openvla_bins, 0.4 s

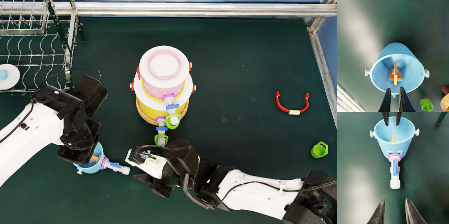R -71 152 814, -78 6 62, 28 -85 45, 31. L -202 100 793, -2 45 89, 28 -85 43, 13. Camera 866, 5 -43 -90

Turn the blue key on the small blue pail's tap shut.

130 127 127 129 129 128 86 129 128 128 128 128 129 37
